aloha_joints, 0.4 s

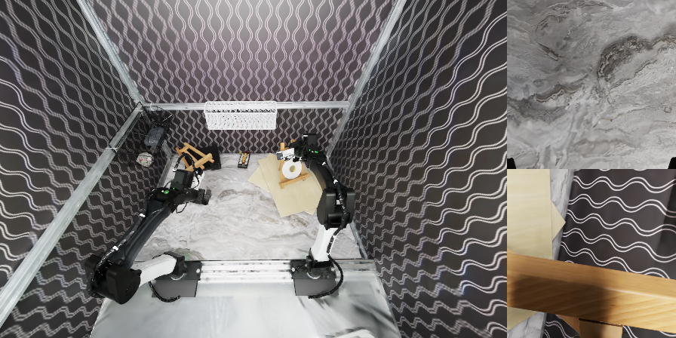R joints 2 109 97 -23 -17 -102, 550 -239 250, 78 32 -54, 51 20 84, 18. L joints -17 67 61 -48 -1 -2, 295 216 209, 55 -15 -82, -26 -97 0, 93. Camera -128 -37 911, 63 0 -78, -1 -100 0
[-0.304, 1.171, 1.057, -0.845, -0.016, -0.034, 1.00, 0.038, 1.899, 1.685, -0.396, -0.291, -1.777, 0.19]

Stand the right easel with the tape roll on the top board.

[-0.304, 1.171, 1.057, -0.845, -0.016, -0.034, 1.00, -0.050, 1.650, 1.283, -0.182, -0.398, -1.812, 0.00]
